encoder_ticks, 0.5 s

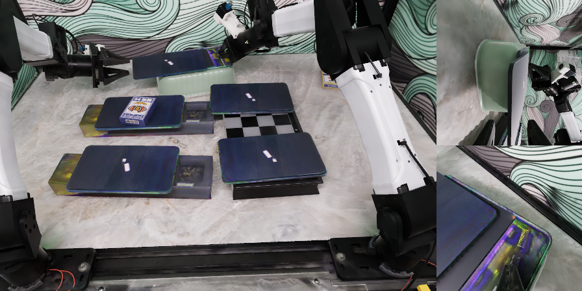R joints 17 144 117 -12 -25 -18, 603 -42 85, 55 62 -56, 74 -67 -1, 0. L joints 10 139 99 -14 71 -36, 542 236 84, 35 -90 -26, 6 -26 96, 33. Camera -218 -13 508, 71 -1 -70, -3 -100 -2
2242,3683,3375,1912,1760,1842,0,2164,3627,3178,1889,2853,1640,33

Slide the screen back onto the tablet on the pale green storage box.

2241,3693,3370,1915,1766,1841,0,2136,3624,3147,1992,2841,1567,29
